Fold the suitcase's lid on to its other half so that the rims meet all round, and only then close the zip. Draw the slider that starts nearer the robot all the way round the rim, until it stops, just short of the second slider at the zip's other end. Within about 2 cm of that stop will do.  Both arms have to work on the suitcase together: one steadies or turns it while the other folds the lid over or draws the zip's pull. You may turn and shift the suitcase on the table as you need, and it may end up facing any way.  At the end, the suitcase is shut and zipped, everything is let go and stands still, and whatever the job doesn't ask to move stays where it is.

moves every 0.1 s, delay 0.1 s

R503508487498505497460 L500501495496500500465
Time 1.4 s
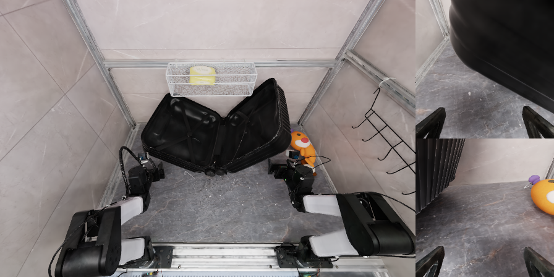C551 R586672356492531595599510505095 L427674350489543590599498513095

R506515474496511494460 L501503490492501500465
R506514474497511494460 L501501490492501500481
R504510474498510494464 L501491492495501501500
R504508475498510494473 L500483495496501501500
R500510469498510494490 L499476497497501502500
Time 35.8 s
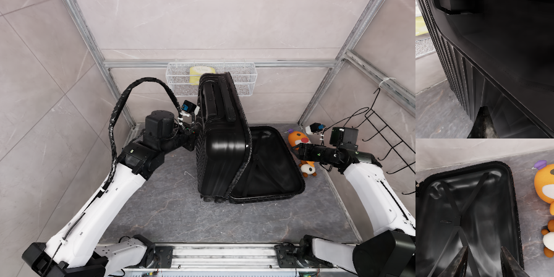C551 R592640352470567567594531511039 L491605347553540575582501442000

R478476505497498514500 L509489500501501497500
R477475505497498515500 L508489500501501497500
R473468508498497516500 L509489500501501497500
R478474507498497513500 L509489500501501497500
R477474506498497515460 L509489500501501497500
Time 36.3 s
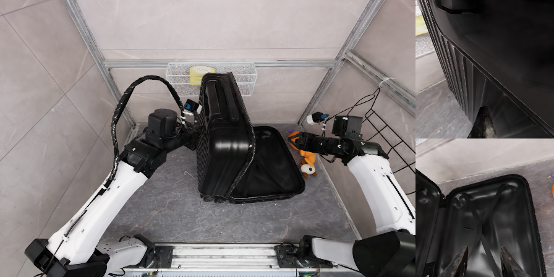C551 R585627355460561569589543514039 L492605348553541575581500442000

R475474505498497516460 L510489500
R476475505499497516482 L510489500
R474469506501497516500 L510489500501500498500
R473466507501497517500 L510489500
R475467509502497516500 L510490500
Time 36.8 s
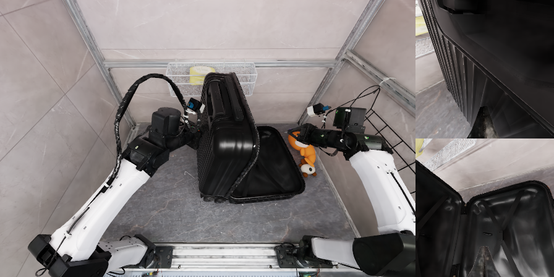C551 R578617356450553569581557515000 L495604348553542574581501442000

R472465508503497518500 L509490500500500498500
R470466505503496520500 L509490500
R471469504503496518500 L509490500
R470464503504496519500 L509490500
R469460502505496520500 L509491500500500498500
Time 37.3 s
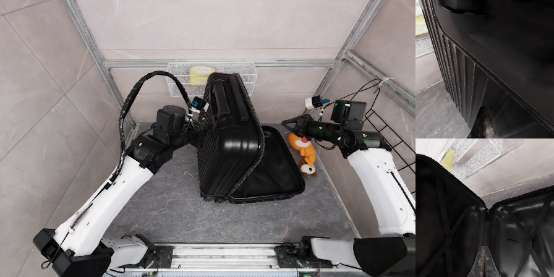C551 R569608358440541569569570518000 L497604348552543574581501442000

R472462500506496518500 L508491500
R472465497506496518500 L510491500500499498500
R471470495505496517500 L510491500500499499500
R468474494504495517500 L511491501499499499500
R468475495503494517500 L512491501
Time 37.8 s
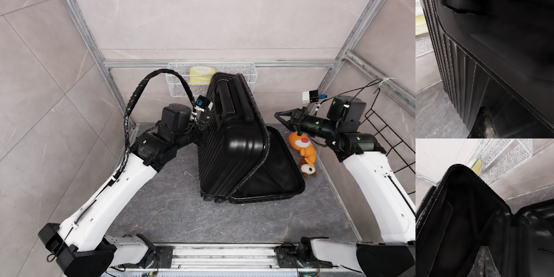C551 R557596357430523567551583525000 L500603348552545573581501442000

R476484496502495512500 L516491501498498499500
R483493496501496506500 L520490502498498500500
R492500496501497502500 L524491503497497501500
R497502496502497501500 L524492504497497501500
R505504497503496500500 L525493504497496501500
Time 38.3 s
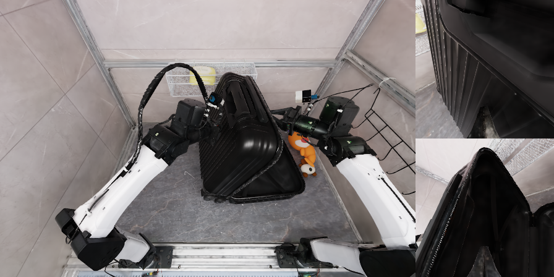C551 R551594355426516565542586527000 L510603349552549570580501440000

R511504498503496500500 L525493505498494501500
R520508499504496500500 L524493506498494501500
R524512498505495499500 L525493506498496501500
R526517498506494499500 L518492504498499500500
R526518497507493498500 L510492501499501499500
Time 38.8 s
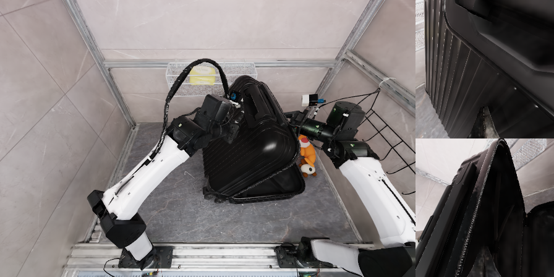C551 R560598356426515566542587527000 L522603349550555567579502439000

R526521497507493498500 L497493496499503500500
R525523497508492497500 L490492492499505500500
R517518497507492497500 L489489494501505499500
R516518499508492497500 L484489490501507499500
R516519500508492498500 L478490486502509500500
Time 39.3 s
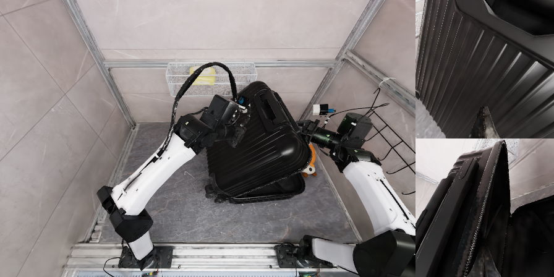C551 R575610357427515566543586528000 L526607345555561557572499431000

R517520500508492498500 L474491485502509500500
R516525500508492497500 L472491482502510501500
R516526500508493497500 L472494479502512501500
R513520500509493497500 L474496481501511502500
R511522500509492497500 L474499481501511502500
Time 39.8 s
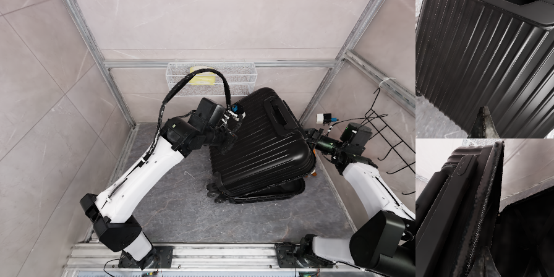C551 R585623358427515567543586528000 L519611337560567544560498420000

R511524500509492497500 L476499482501511502500
R511525499510492497500 L475502482501511503500
R510528500510492497500 L477502483502510503500
R509528500509492498500 L478503483502509503500
R506524499509492498500 L480503485502508502500
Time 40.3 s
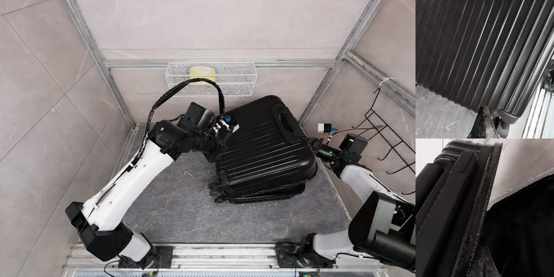C551 R594638360428515568544585528000 L513616329562572531547497412000

R503526499509492498500 L483504488502508503540
R501527499509492498500 L485506490503508503540
R497519499509491498500 L488503493503505502540
R494521499508491499500 L489507493503506503540
R492523498508491499500 L490509493504506504539
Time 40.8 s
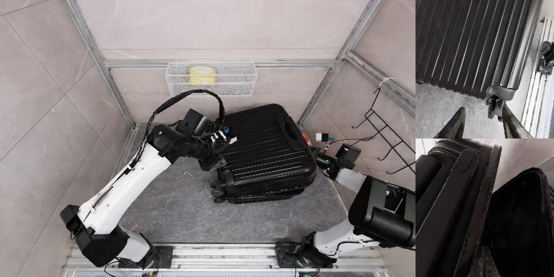C551 R599653360429516569545585527000 L511622324561576521536497407065

R491518498508491499500 L491507495504505503520
R491520497507491500500 L491513492503507504500
R492520496506491501500 L492517491503508505500
R494517495504491502500 L492524489503510506500
R496514493502491503500 L494527488503510507500
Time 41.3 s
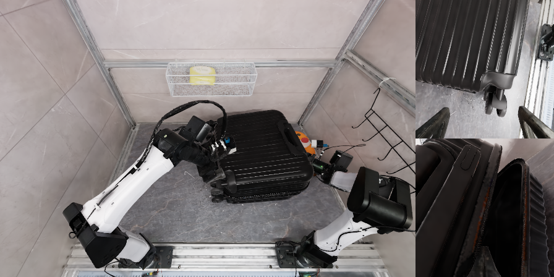C551 R600666360429516568545585527000 L509633320556582513526497404085

R500506493502491504500 L495525489504510506500
R505500492501491505500 L496522492504509505500
R513498494501492506500 L496518496505507504500
R515498494500492507500 L497513499505506503500
R508496494501492507500 L498507502506503501500
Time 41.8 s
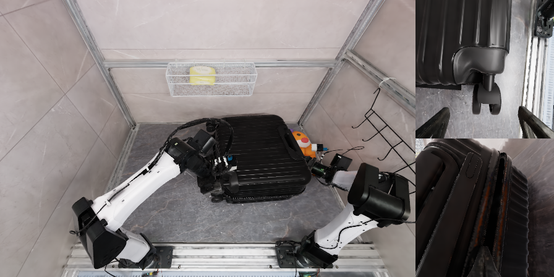C551 R606669360428517567545586526000 L508645313549587502513495401085

R506499495501494506500 L498502505506501500500
R505506495498496506500 L497500507505500500500
R508507498498498505500 L497497507505499500500
R509505500498498504500 L497497507505498500500
R507503500499498504500 L497498507505498500500
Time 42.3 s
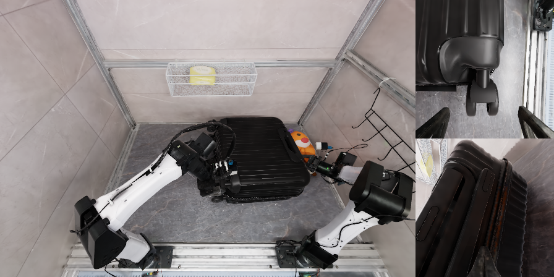C551 R609668360425516565543585529000 L508647312548587501510495401085

R507504500499499504500 L497498507504498500500
R507505499499499504500 L497498507504498500500
R507505500499499504500 L497498507504498500500
R505504500499499504500 L497498507504498500500
R502504499499499505500 L497498507504498500500
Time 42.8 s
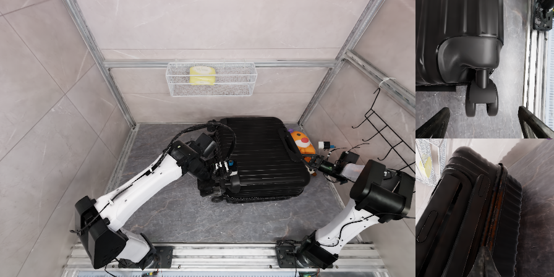C551 R612668362426516565545585529000 L508647312548588501510495401085

R500504498498499505500 L497498506504498500500
R500504498498498505500 L497497505503498500500
R500504498498498505500 L498497503
R500504498498499505500 L498496501
R500503498499499504500 L499496500
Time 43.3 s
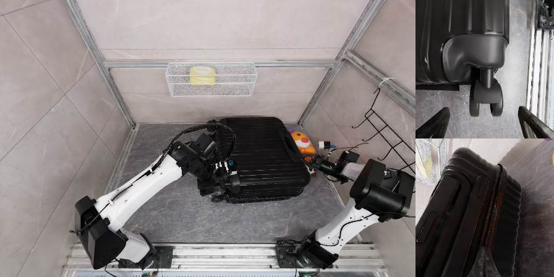C551 R612669362425516564543585529000 L508647314548588504511499401085

R499501498499499503500 L499498500
R499501498
hold
hold
R501498501
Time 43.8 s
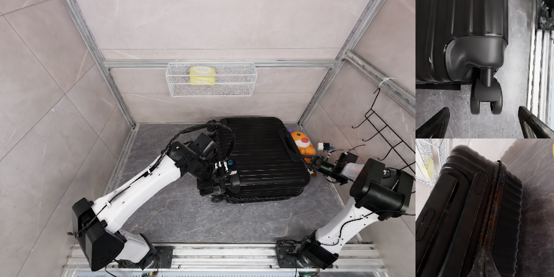C551 R612669361424514564540587528000 L508647313548588505511499401085

R501499501
hold
hold
R499498492498500495500 L502502501500500500500
R497497483496500490500 L503504502501500499500
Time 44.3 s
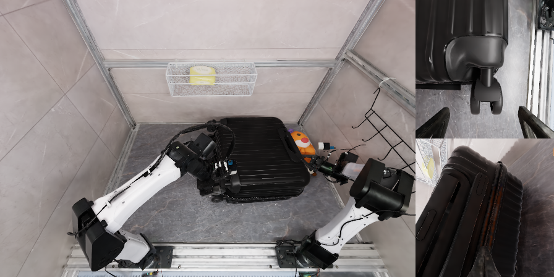C551 R612669361424515563541587529000 L508647313548588505511499401085

R497491476495500485500 L504507503
R496485471496499481500 L505509503
R496479471497499479500 L505509503501501499500
R496480470497498479500 L505509503
R497483469496499479500 L505511503
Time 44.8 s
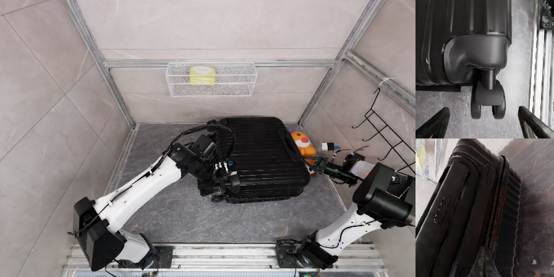C551 R612663353428529563556578528000 L508649314549587505511500401085

R498485469496499480500 L505512502
R499485469496499479500 L505513502
R499485469497499479500 L506514502501501499500
R499488469497500480500 L506514502
R503485469501500478500 L505514502
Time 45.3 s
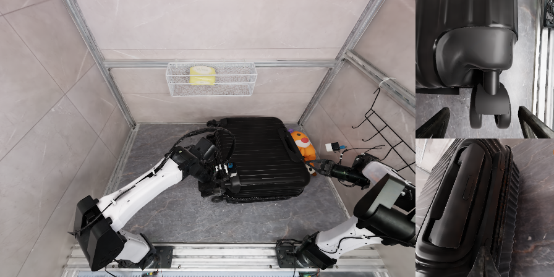C551 R610659342433544559568569525000 L508653314549587505511500401085

R507480470504501476500 L505513502
R502487470501500479500 L505512502500502500500
R494500466496500483500 L505511501
R491506462494500485500 L505511501
R489505459494500485500 L504513499
